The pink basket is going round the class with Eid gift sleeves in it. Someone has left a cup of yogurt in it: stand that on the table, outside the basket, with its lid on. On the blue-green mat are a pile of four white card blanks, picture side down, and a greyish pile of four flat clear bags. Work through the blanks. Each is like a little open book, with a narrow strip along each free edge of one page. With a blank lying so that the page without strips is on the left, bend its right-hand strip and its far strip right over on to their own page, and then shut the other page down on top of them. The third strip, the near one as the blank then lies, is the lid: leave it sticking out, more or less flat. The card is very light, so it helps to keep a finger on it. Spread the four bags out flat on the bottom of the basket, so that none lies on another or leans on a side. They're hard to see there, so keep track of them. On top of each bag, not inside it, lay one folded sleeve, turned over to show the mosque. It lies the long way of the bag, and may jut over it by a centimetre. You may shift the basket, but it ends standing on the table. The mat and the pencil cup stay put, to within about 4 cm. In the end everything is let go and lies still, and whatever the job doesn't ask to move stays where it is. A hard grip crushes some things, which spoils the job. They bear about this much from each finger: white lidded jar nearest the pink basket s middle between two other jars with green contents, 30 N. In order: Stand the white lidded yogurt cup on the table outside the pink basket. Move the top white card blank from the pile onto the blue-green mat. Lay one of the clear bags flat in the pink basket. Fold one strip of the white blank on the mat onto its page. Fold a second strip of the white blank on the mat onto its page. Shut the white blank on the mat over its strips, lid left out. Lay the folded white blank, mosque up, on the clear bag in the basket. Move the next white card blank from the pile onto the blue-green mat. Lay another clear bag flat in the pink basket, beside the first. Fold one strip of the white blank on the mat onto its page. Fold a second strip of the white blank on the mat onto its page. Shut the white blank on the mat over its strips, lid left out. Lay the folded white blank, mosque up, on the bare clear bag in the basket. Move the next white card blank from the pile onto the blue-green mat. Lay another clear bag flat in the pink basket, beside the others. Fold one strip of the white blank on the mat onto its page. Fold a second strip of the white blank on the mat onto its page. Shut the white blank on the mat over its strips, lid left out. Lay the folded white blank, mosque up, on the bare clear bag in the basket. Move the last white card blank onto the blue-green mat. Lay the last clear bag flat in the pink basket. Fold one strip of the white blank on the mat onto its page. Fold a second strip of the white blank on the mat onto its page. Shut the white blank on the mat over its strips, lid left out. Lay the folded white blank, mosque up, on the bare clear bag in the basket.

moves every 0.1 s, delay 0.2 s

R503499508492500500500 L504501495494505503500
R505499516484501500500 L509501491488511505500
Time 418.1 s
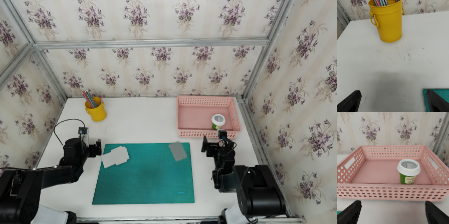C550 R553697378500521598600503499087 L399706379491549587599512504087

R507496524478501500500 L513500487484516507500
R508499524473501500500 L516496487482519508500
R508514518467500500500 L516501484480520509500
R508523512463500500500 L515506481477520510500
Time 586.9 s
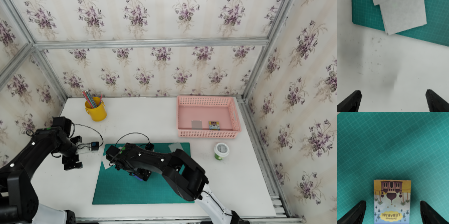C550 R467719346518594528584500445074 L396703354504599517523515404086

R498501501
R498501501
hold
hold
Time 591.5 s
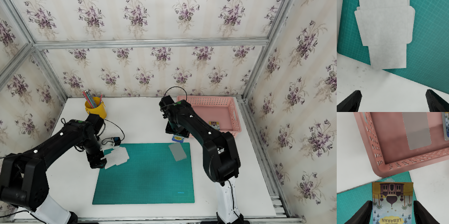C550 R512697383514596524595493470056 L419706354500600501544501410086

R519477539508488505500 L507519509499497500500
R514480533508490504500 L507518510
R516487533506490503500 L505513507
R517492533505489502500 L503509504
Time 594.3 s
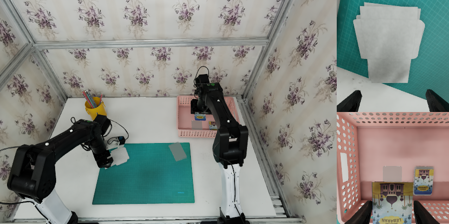C550 R538691410502595532600500495056 L422712356500600499550499413086

hold
hold
R500501498
R500502498
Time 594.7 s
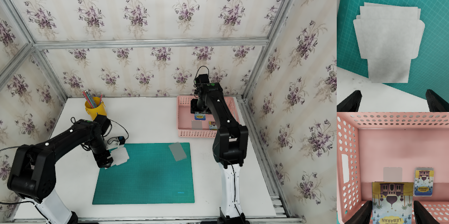C550 R538691411502594533600500495056 L422712356500600499550499413086

hold
hold
hold
R500498500
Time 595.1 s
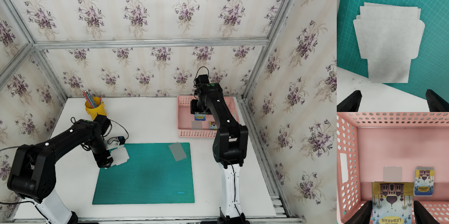C550 R538692411502595532600500495056 L422712356500600499550499413087

R500498500
R500513500 L501504501
R500528500 L502507502
R500538499 L502511503
R499533503504500500500 L503515504
R498522510507500501500 L503519504
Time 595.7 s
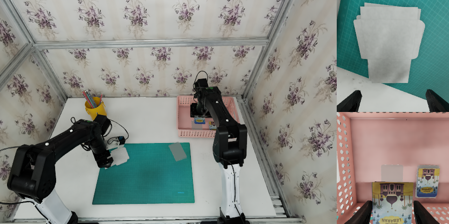C550 R538700409502596528600499495056 L422712356500600499550499413087

R498512513508500501500 L503518504
R498505514508500501500 L503516504
R498506512507500501500 L502514505
R499508508505500501500 L502513504
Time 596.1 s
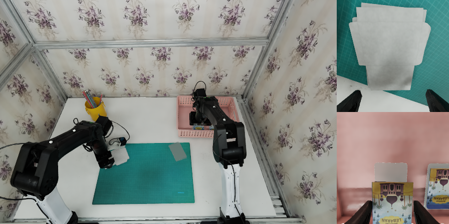C550 R538712408503596528600499495056 L422716357500600498550499413087

R499505506503500501500 L502511503
R499504506 L501509501
R499504505 L501508501
R499508504 L501509501
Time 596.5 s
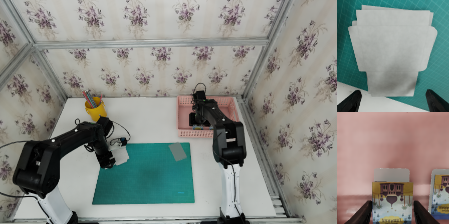C550 R538715409502595531600499495056 L423718358500600499550499413087

R499511502 L501509501
R500511501 L501509500
R500513502 L501509500
R500514502 L501510501
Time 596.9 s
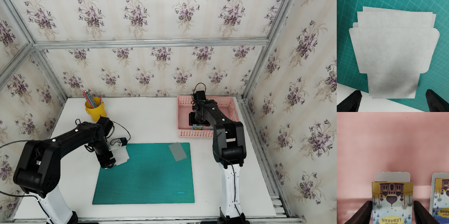C550 R538715411502594533600500495056 L423719359500600499550499413087

R499513502 L501509501
R499512501 L501509500
R499511500 L501507500
R500510500 L501506499
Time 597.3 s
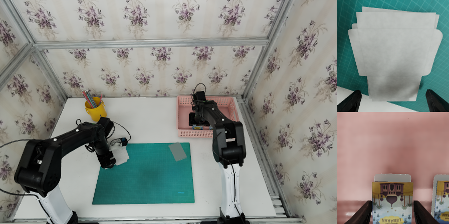C550 R538717411502594534600500495056 L423719359500600499550499413087

R500509500 L501506499
R500509500 L501506499
R500509499 L501506499
R500505500 L500504500
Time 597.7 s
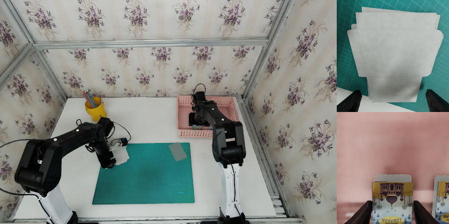C550 R538717411502594534600500495056 L423720359500600499550499413087

hold
R499498501
hold
hold
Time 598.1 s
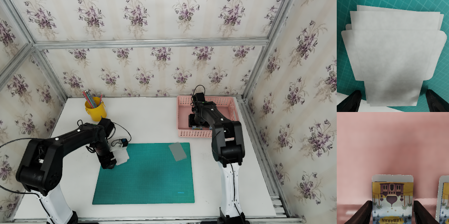C550 R538720411502595532600500495056 L423721359500600499550499413087

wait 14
R501500500501500500514
R500500500500500500508
R500500500500500500518
R500500499500500500512
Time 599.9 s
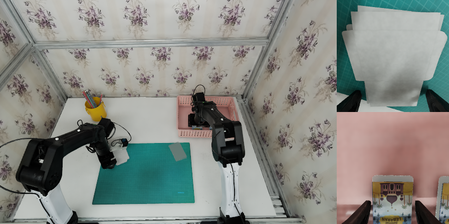C550 R538719411502595533600500495063 L423721359500600499550499413087

R501485499500500500509
R500470499
R500463499
R500454499
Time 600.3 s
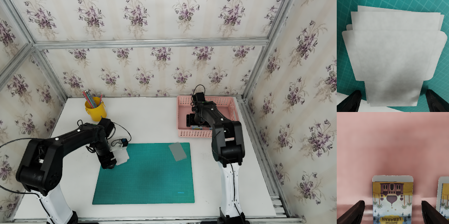C550 R538718411502595532600500495078 L423721359500600499550499413087

R501450495
R501452493
R500449491 L500500500500500500495
R500449486 L500500500500500500495
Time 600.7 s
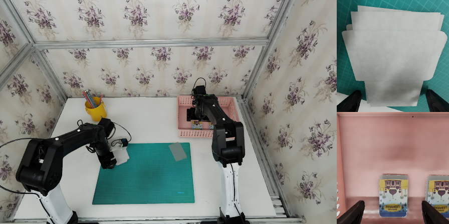C550 R537708414502594533600500495078 L423721359500600499550499413087

R500455486 L500500500500500500494
R494466474501497500500 L500500500500500500494
R487477461502494500500 L500500500500500500494
R483482457504493500500 L500500500500500500494
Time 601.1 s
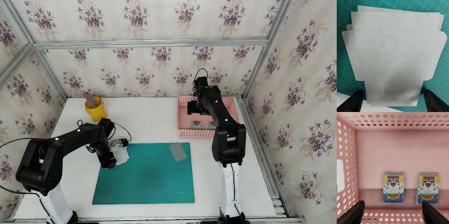C550 R537696413501594534600500495078 L423721359500600499550499413080

R477480464509491501500 L500500500500500500494
R475482470512490502500 L500500500500500500494
R476487467511490501500 L500500500500500500494
R482488478510492501500 L500500500500500500494
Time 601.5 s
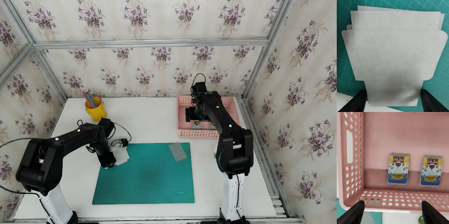C550 R533693399500594534600500501078 L423721359500600499550499413071

R481488478510492501500 L500500500500500500494
R481490476511492502500 L500500500500500500495
R478493465510490501500 L500500500500500500495
R482491475509492501500 L500500500500500500507
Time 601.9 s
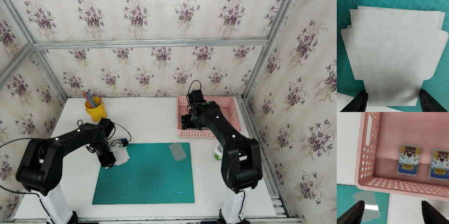C550 R527692389495592539600501509078 L423721359500600499550499413068

R483495479510493501500
R484504479510493501500
R483514469509492500500
R481515469509492501500
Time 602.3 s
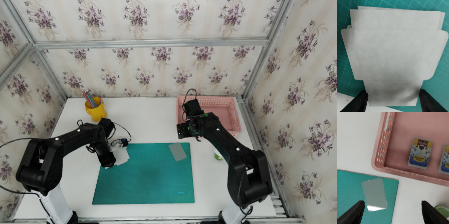C550 R521693379490589544598502517078 L423721359500600499550499413068

R483512477511493502500
R485510484511495502500
R488507489510497502500
R491501496509498502500
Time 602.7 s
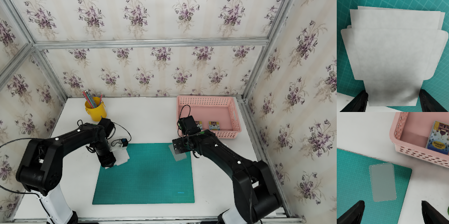C550 R516701367486588546596501527078 L423721359500600499550499413068

R494501502508500502500
R496502505506501502500
R497505504505501501500
R497508502504501500500
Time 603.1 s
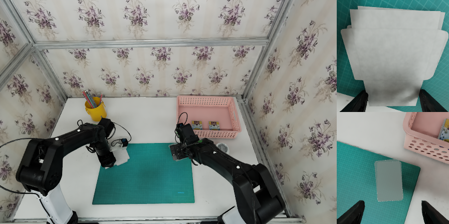C550 R513704365484585549595501530078 L423721359500600499550499413068

R497511501
R498513500
R499513501
R499512500
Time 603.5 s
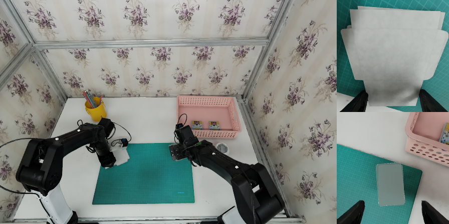C550 R512705366483584552595501531078 L423721359500600499550499413068

R499509500
R500507499
R501506499
R501506498
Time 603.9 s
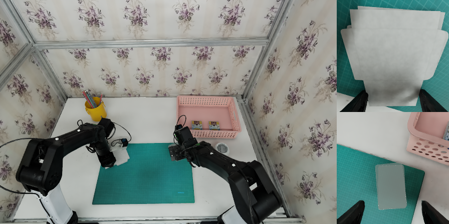C550 R511707366483583552595501530078 L423721359500600499550499413068

R502506498
R502506497
R502505498
R501503499
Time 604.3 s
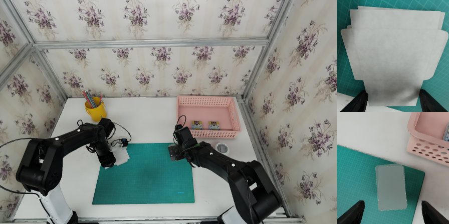C550 R511708366483583553595500530078 L423721359500600499550499413068

hold
hold
hold
hold
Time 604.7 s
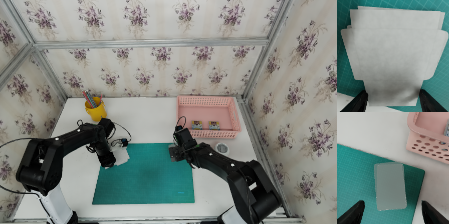C550 R512709366484583553596500529078 L423721359500600499550499413068

R498502501500496500500 L500498500
R496504503500493500500 L500496500
R495506505499490500500 L500493500
R494506506499488501500 L500491500
R494506506500489501500 L501489501
R494504507501492501500 L501487502
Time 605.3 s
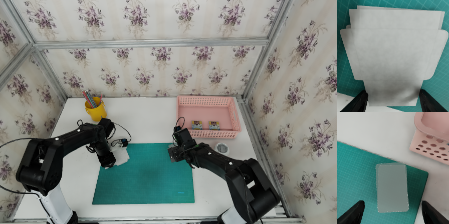C550 R511711366482584552594499534078 L423721358500600498550498413068

R494505507501494501500 L501488504
R495507507501496501500 L501489504
R496508507501497501500 L501490504
R496507507501497502500 L501491505
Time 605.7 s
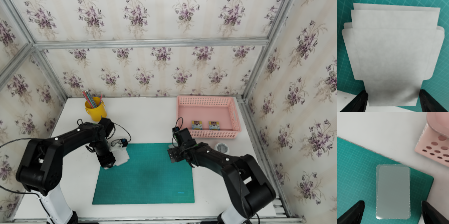C550 R510714368480584550592499539078 L423720358499600496550497413068

R497506506501498502500 L501491505
R498506505 L502491505
R499506505 L502491505
R499506505 L501492504
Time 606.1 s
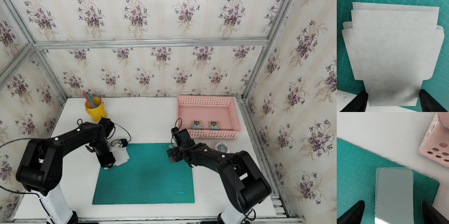C550 R509716369479584551592499540078 L423720358499600496550497413068

R499506504 L501495503
R499504503 L500498501
R500501502
R500500502
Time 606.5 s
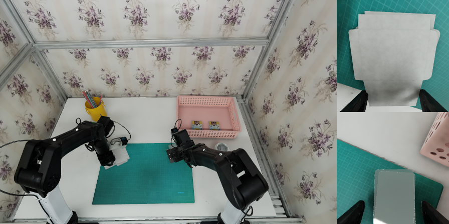C550 R508718370479583551592499540078 L423718359500600499550499413068

hold
hold
hold
hold
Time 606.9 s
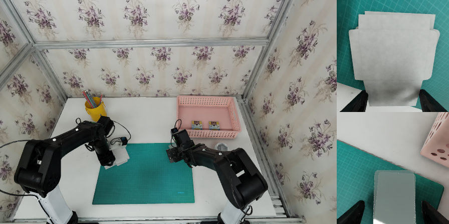C550 R508719370478583551592499540078 L423718359500600499550499413068

hold
hold
hold
hold
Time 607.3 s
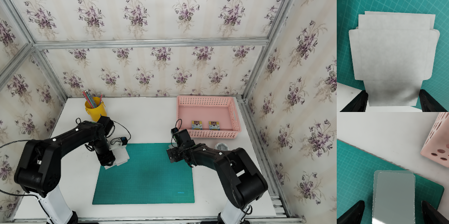C550 R508719371477583551591500541078 L423718359500600499550499413068

hold
R500499501500500500495
R500499501500500500495
R500499501500500500494
R500499500500500500494
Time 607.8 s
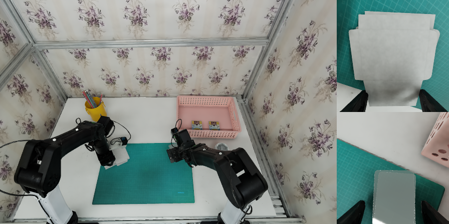C550 R508719371477583550591500541076 L423718359500600499550499413068

R499499500500500500494
R499499500500500500494
R499499500500500500494
R499499500500500500494
